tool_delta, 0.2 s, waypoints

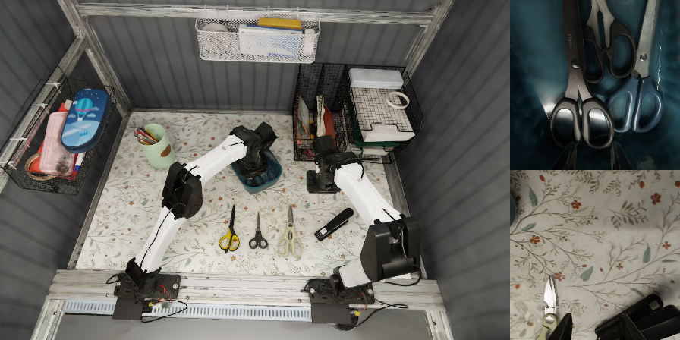R 212 831 451, 1 97 25, 100 0 -3, 37. L 2 901 546, 11 99 10, 95 -14 29, 29. Camera 963, 0 85 53, 100 0 0

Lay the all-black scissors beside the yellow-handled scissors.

R500500500500500500501 L500492531503497499499
